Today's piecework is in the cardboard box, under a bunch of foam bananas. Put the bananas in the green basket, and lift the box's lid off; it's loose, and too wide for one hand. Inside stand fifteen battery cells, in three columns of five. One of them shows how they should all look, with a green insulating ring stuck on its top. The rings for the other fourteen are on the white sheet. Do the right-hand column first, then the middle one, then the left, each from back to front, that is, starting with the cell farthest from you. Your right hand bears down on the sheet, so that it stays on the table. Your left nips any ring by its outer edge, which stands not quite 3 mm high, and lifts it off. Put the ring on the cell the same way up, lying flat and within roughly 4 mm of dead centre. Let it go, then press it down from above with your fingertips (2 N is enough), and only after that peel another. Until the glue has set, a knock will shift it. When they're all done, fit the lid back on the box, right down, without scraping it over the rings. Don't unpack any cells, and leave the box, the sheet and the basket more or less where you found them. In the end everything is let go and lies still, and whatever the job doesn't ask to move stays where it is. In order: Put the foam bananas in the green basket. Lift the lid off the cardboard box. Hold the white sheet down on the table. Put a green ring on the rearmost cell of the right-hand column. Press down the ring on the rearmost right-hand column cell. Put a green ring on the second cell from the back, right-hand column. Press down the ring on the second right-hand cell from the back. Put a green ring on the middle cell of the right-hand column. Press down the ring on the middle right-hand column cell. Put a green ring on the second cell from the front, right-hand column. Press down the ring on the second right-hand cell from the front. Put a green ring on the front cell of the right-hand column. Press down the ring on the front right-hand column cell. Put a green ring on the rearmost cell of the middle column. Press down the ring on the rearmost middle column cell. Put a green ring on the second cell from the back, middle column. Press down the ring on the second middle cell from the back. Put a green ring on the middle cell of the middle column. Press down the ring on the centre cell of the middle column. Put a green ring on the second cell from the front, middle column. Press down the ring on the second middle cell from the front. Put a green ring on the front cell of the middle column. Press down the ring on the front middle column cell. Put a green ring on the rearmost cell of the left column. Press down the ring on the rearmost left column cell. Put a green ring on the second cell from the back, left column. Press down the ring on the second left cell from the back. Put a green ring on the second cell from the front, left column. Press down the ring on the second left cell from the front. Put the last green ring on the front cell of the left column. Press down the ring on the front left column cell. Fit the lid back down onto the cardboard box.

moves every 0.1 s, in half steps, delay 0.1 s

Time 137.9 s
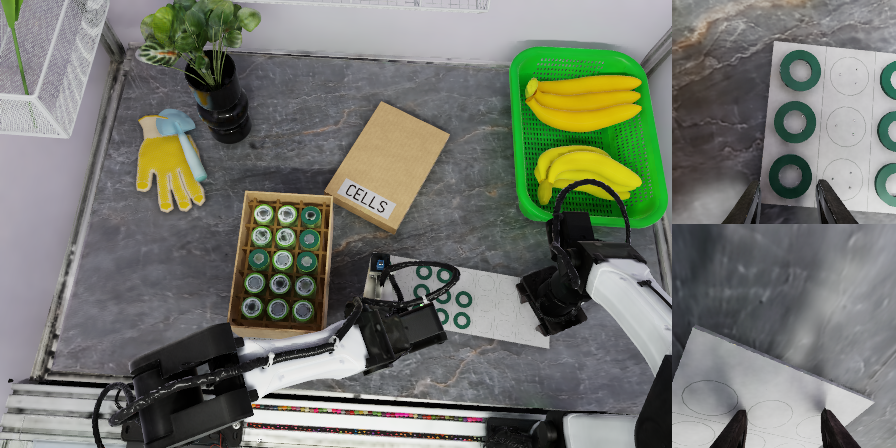C570 R587724283499599487536488407050 L516721287508588547599497489037

R502504498 L504486506
R502504498 L504488504
R500504498 L504490502
R502504498 L504492500
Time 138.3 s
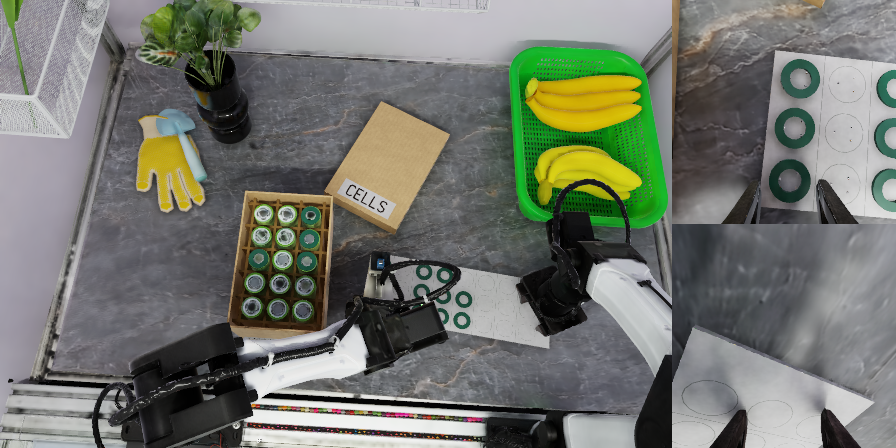C570 R587724283499599487536488407050 L516720289508587549599497490037

R502504498 L500496498
R502504498
R500504498
R500504498
R502504498 L500506498498500502500
R502504498 L500512496498502504500
R500504498 L500520496498502506500
R500504498 L502526494497502508500
R502504498 L500528496497502508500
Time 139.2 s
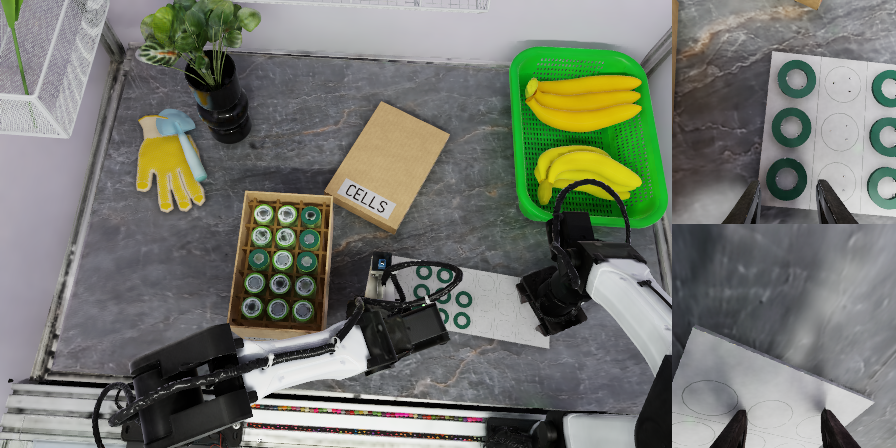C570 R587724283499599487536488407050 L516720288508587550599497490037

R502504498 L498526498497500508500
R502504498 L498524498496500506500
R500504498 L498526498496500506500
R500504498 L498524498496500506500
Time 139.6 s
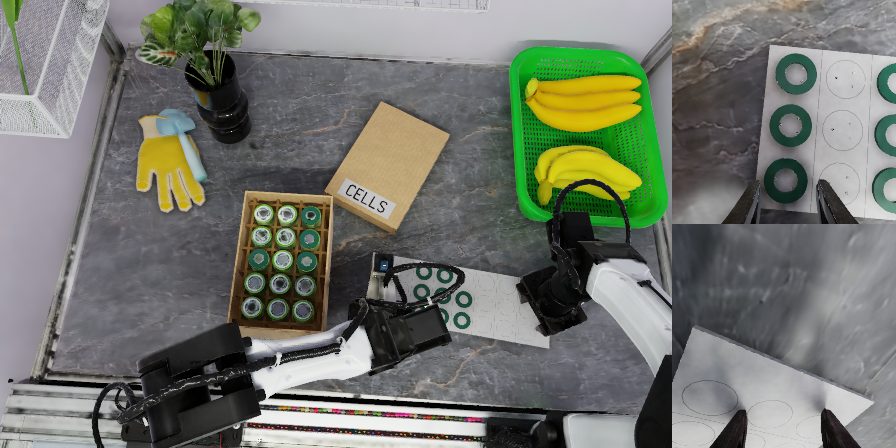C570 R587724283499599487536488407050 L517722288506587549599499489037

R502504498 L498522498498500506500
R502504498 L500518498
R502504498 L500514498
R500504498 L500514500
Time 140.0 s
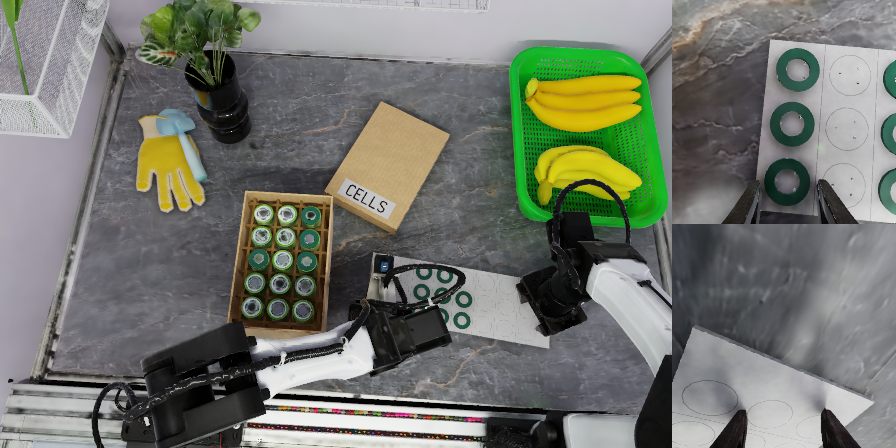C570 R587724283499599487536488407050 L516723287505587549599500489037

R500504498 L500514500
R502504498 L498514500
R502504498 L498508500
R500504498 L498504500
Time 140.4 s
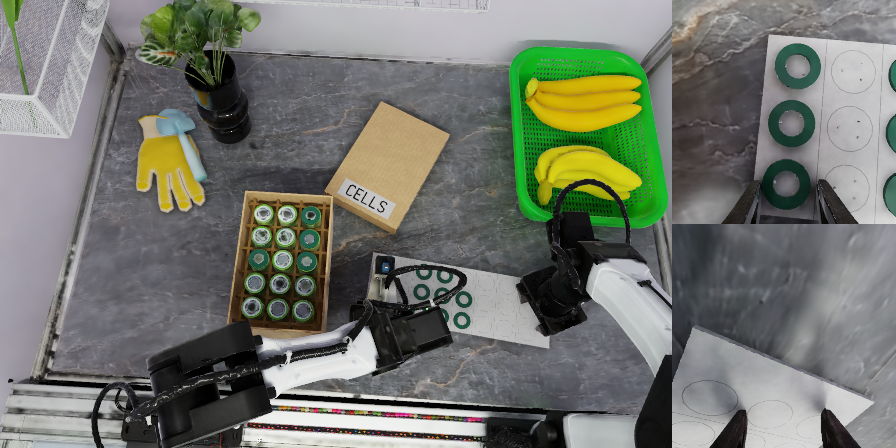C570 R587724283499599487536488407050 L517724288504587548599501489037

R500504498
R502504498 L498504500
R502504498
R502504498
R500504498
R500504498
R500504498
R502504498
R502504498
R500504498
R500504498
R500504498
R502504498
R502504498 L498502500498500500487
R502504498 L498502500498500500487
R500504498 L498502498498500502493
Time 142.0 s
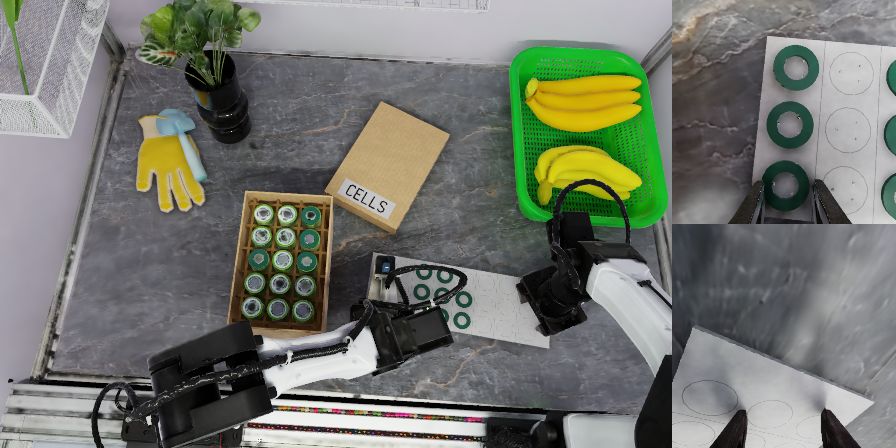C570 R587724283499599487536488407050 L517724288504587549599501490031

R500504498 L500502496
R500504498 L500502496
R500504498
R500504498 L505488510500498494506
R500504498 L510474521501496490500
R500504498 L512460525503494486500
R500504498 L512444529507494481500
R502504498 L494424521502502498500
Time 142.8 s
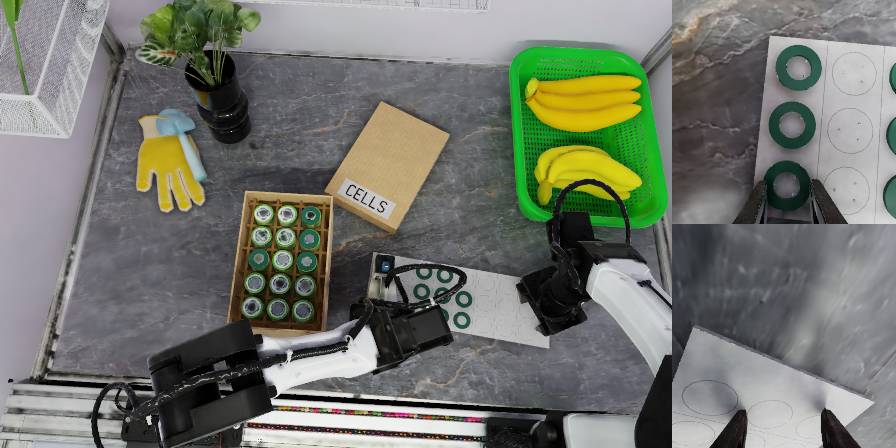C570 R587724284499599487536489407050 L517724288504588548600501490029

R502504498 L479404510495510514500
R502504496 L472352506499530514500
R502506496 L464312503503548510500
R500504496 L456290497506566498500
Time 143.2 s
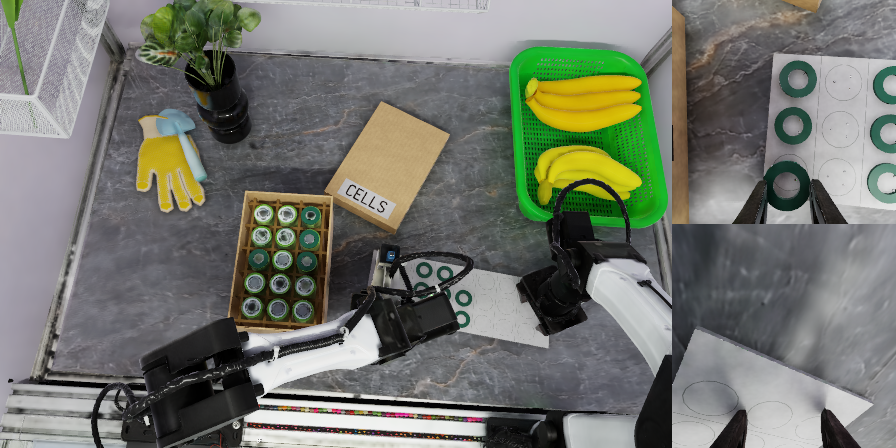C570 R587724284499599488536489407050 L515714290503589546599505484029

R500506496 L457288493509578491500
R500504496 L439322489513586487500
R500504496 L427352484515592483500
R500504496 L408412481515582485500
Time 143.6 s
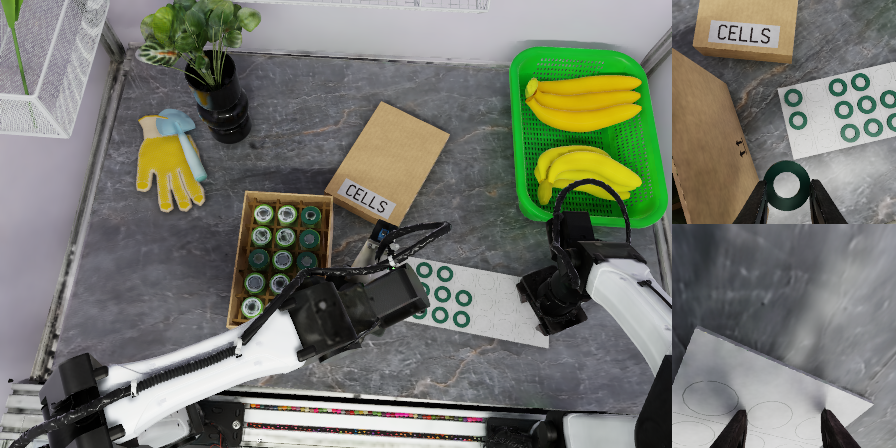C570 R587724284499599488536489407050 L506681290527585545586500449029

R500504496 L400462480513574487500
R500504496 L420506480508554495500
R500504496 L443520488502538498500
R500504496 L475514494502522496500
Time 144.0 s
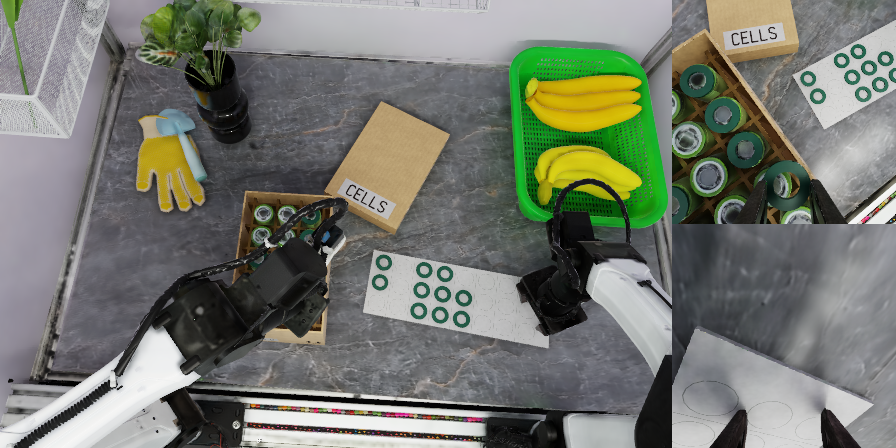C570 R587724284499599488536489407050 L488681289536585539573501432029

R500504496 L488512499500512496500
R500504496 L500496500504508494500
R500504496 L506482502507506489500
R500504496 L508480501507506489500
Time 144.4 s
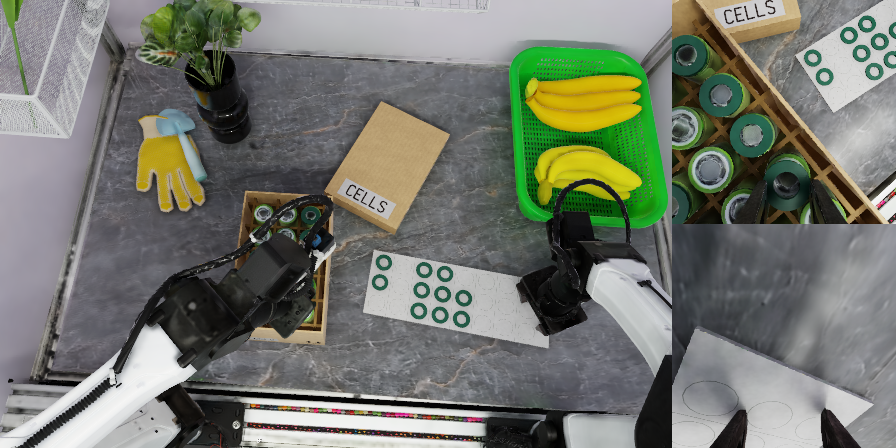C570 R587724284499599488536489407050 L485685289534587535571501429029

R500504496 L508480501507504489500
R500504496 L508480501507504489500
R500504496 L508480501507504489500
R500504496 L508480501507504489500
R500504496 L506482504505502492500
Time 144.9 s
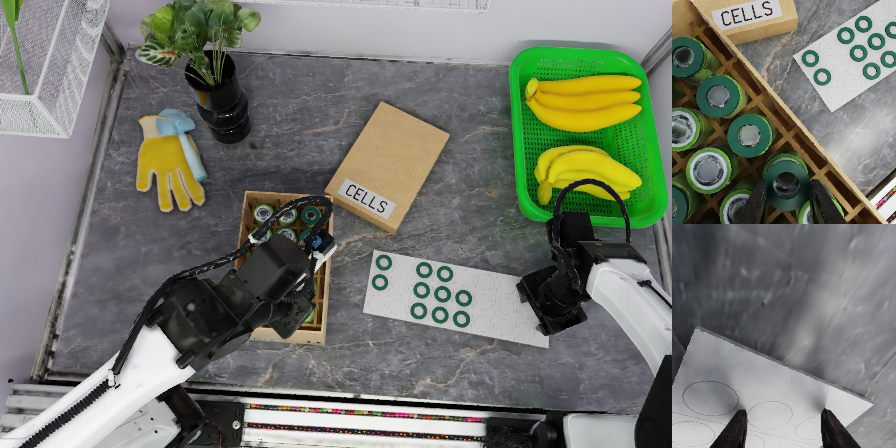C570 R587724284499599488536489407050 L486685288536586535570500428029

R500504496 L504488504504502494500
R500504496 L502496504
R500504496
R500504496
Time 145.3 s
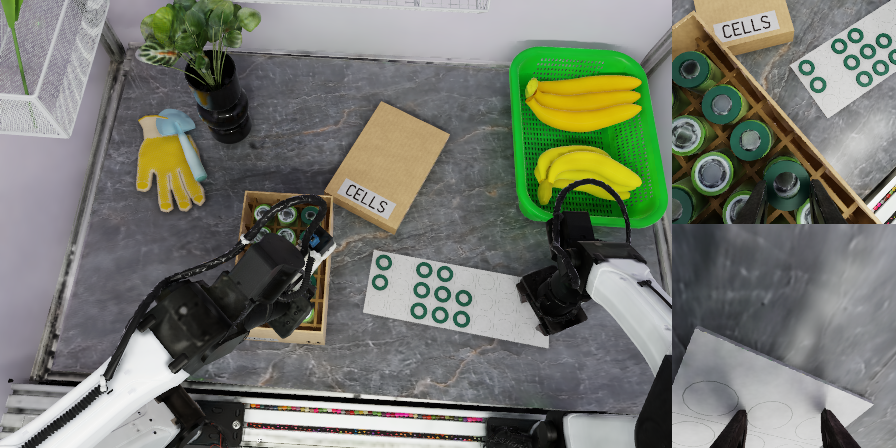C570 R587724284499599488536489407050 L486683289539584536569499428029

R500504496
R500504496
R500504496 L498508498498498502500
R500504496 L496516498496498504500
R500504496 L496516498496498504500
R500504496 L496518500496498506500
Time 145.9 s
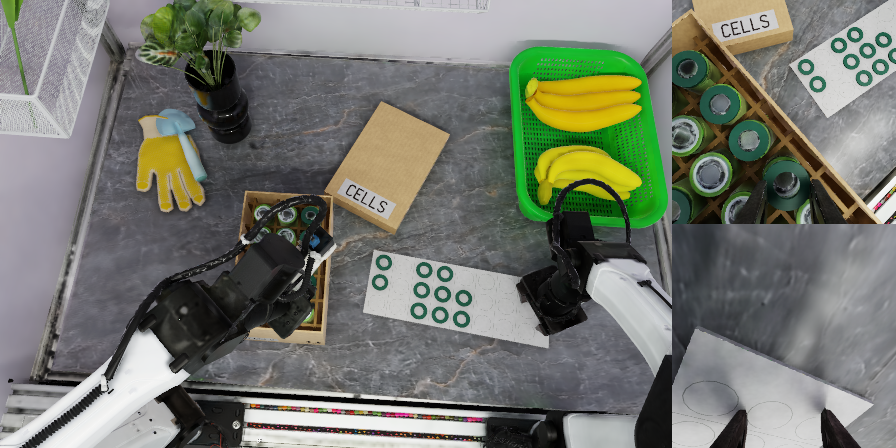C570 R587724284499599488536489407050 L486684289539585536569499428029

R500504496 L498520500494498506500
R500504496 L496522500494498506500
R500504496 L496522500494498506500
R500504496 L498520500494498506500
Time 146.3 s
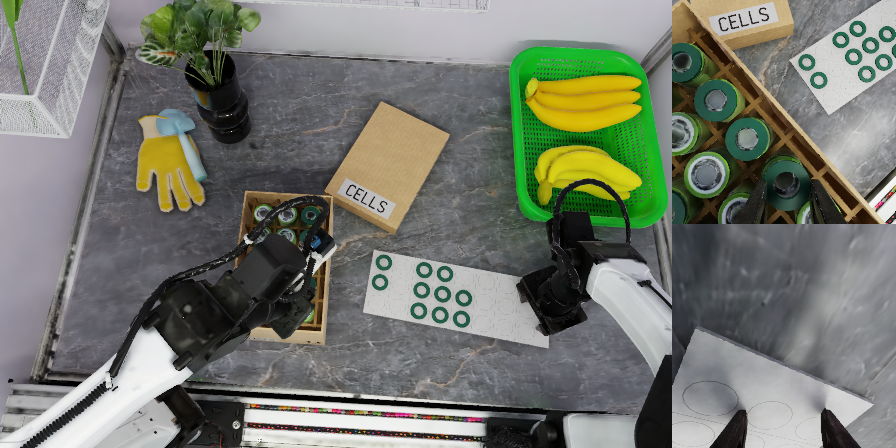C570 R587724284499599488536489407050 L486686288538586535569499428029

R500504496 L498518500494498506500
R500504496 L498520500494498506500
R500504496 L498516500496498504500
R500504496 L498514500
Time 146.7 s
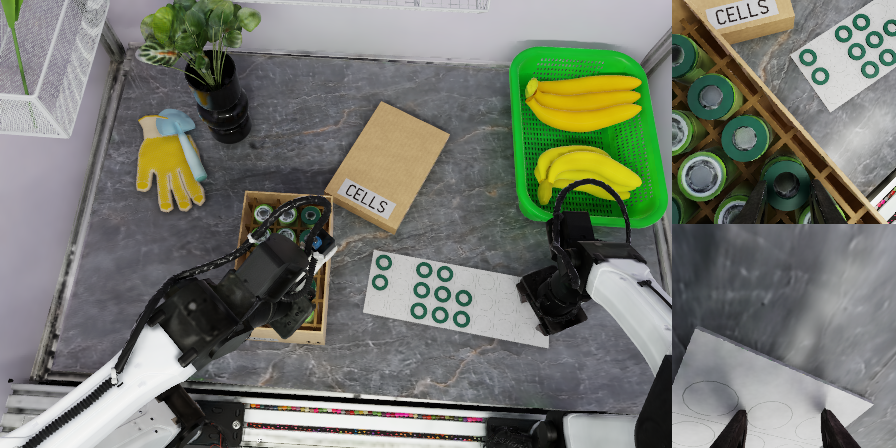C570 R587724284499599488536489407050 L486687288536587534569499428029

R500504496 L498512500
R500504496 L498508500
R500504496 L498508500
R500504496 L498508500
R500504496 L498506502
R500504496 L498506500
R500504496 L498506500
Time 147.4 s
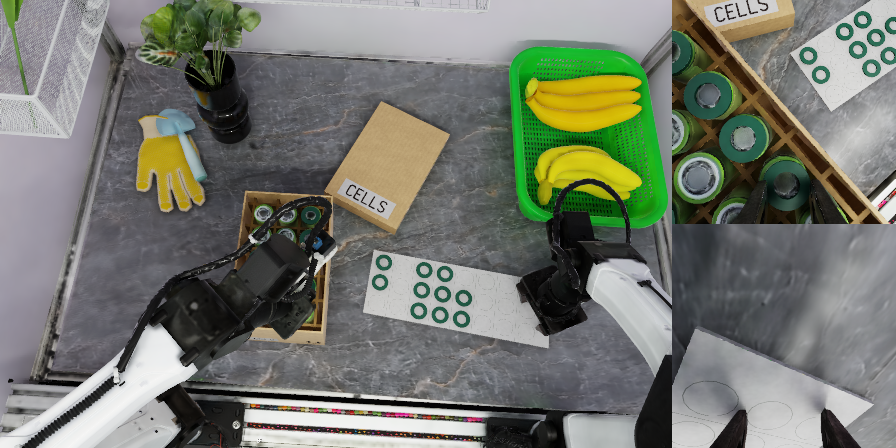C570 R587724284499599488536489407050 L486688288536587533569499428029

R500504496 L496506498
R500504496 L496506498
R500504496 L498506498
R500504496 L498506498
R500504496 L502492502500500498500
R500504496 L509478507506500494500
R500504496 L509478507506500494514
R500504496 L509480507506500496508
